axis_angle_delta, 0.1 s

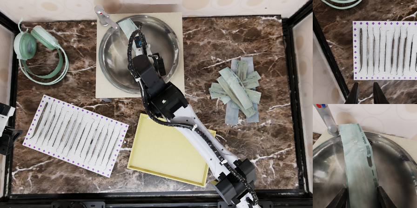R 534 54 184, 77 22 -60, 28 -96 1, 45. L 292 482 151, 30 -12 -95, -34 -94 1, 20. Camera 282 2 885, 13 1 -99, -1 -100 -2

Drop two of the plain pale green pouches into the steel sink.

right position: 0.0 0.1 -0.3; rotation: -0.12 0.99 0.02 0.5; gripper: 8.3
left position: 0.0 0.0 0.0; rotation: -0.75 -0.21 -0.63 0.1; gripper: 2.1
